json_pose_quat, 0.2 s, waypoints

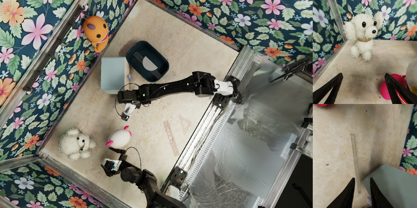R 455 41 74, 39 29 -88, 90 9 43, 33. L 385 342 101, 95 13 -29, 12 -99 -3, 92. Camera 255 56 1088, 5 -9 -99, -86 -51 0
{"right": {"position": [0.455, 0.041, 0.074], "rotation": [0.055, 0.630, 0.735, 0.244], "gripper": 0.033}, "left": {"position": [0.385, 0.342, 0.101], "rotation": [0.050, -0.803, -0.040, -0.593], "gripper": 0.092}}

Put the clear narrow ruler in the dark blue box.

{"right": {"position": [0.455, 0.054, 0.059], "rotation": [0.041, 0.595, 0.762, 0.251], "gripper": 0.032}}
